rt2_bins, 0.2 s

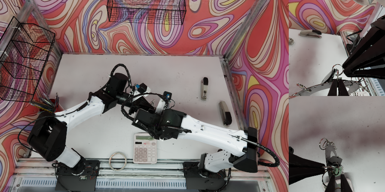R 198 -67 226, 67 -1 -74, -22 -96 -18, 7. L 225 -38 220, -22 -94 -26, -96 15 25, 1. Camera -123 -5 932, 50 0 -87, 1 -100 1

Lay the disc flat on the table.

0 128 128 128 128 128 129 237 128 128 129 128 127 129 255
